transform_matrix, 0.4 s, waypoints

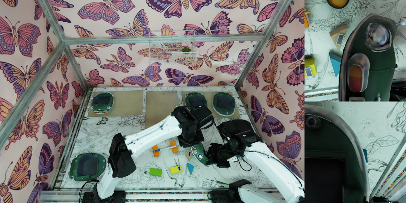R 138 -188 122, -3 44 -90, -100 -6 1, 19. L 195 -114 193, 3 -30 -95, 12 -94 30, 11. Camera -116 61 883, 63 1 -77, -1 -100 -2
right matrix: 0.046 -0.998 -0.030 0.138 -0.895 -0.055 0.443 -0.188 -0.444 0.007 -0.896 0.122; gripper: 0.019
left matrix: 0.992 0.123 0.029 0.195 0.126 -0.945 -0.303 -0.114 -0.010 0.304 -0.953 0.193; gripper: 0.011

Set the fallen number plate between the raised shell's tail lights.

right matrix: 0.054 -0.998 -0.030 0.139 -0.890 -0.062 0.451 -0.186 -0.452 0.003 -0.892 0.124; gripper: 0.000
left matrix: 0.993 0.119 -0.004 0.197 0.112 -0.945 -0.307 -0.114 -0.040 0.304 -0.952 0.193; gripper: 0.000
